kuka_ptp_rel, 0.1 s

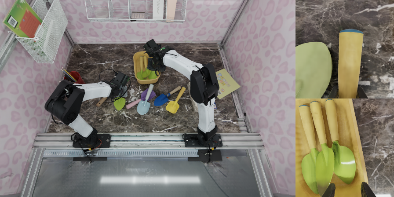R joints 36 117 99 -49 14 39, 419 -54 117, 45 3 -89, -9 -99 -8, 34. L joints -33 91 43 -18 -18 -31, 306 170 18, 48 5 -88, 5 -100 -3, 20. Camera -185 -8 877, 46 0 -89, 0 -100 -1

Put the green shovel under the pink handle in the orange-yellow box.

R: PTP_REL {A1 0.47, A2 -1.19, A3 -1.41, A4 -0.59, A5 0.64, A6 1.59}
R: GRIP(34.2)
L: PTP_REL {A1 -0.01, A2 -0.27, A3 0.97, A4 -1.02, A5 -0.06, A6 0.08}
L: GRIP(0.0)
